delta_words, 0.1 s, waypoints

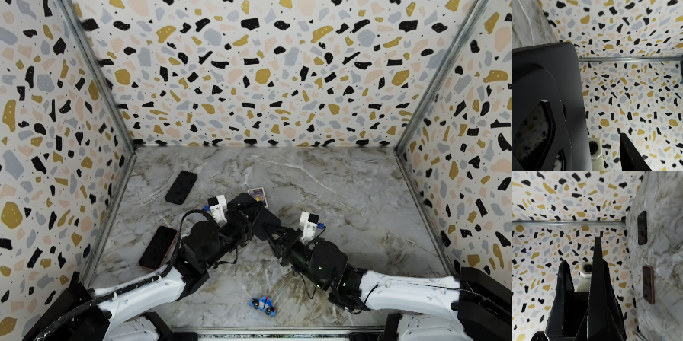R 37 655 368, -71 4 70, 4 100 -2, 8. L 15 642 414, 70 1 71, 0 -100 1, 39. Camera 889, 1 76 65, 100 -1 0

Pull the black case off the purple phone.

R left 1 up 9 tipaway 1 tipleft 2 close 8 L down 3 tipnear 1 open 1
